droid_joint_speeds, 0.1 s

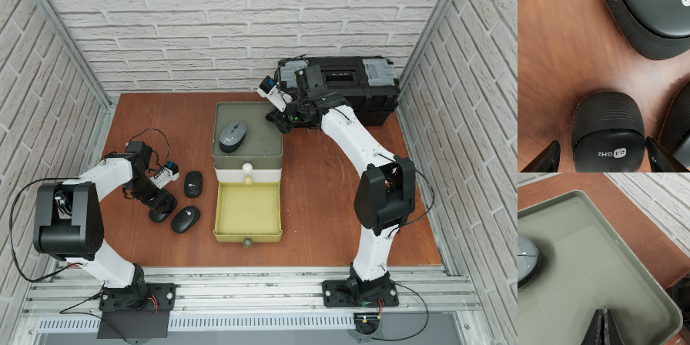R joints 20 108 98 -37 -26 -29, 455 -70 222, 43 62 -65, 84 -55 3, 0. L joints 0 96 55 -49 8 32, 271 279 28, 1 -13 -99, -55 -83 10, 76. Camera -141 -39 908, 51 1 -86, -1 -100 -2

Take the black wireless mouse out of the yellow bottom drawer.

[0.00, -0.01, 0.01, -0.01, 0.01, 0.02, 1.00, -0.05, -0.37, 0.51, -0.71, 0.02, -0.13, 0.17]
